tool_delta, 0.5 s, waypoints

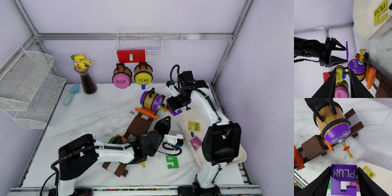R 138 697 524, -31 90 29, 84 12 52, 57. L 101 684 423, 50 9 86, -15 99 -2, 29. Camera 884, 0 77 64, 100 0 0

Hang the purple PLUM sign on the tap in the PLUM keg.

R505492486502504497460 L513507517501504503501
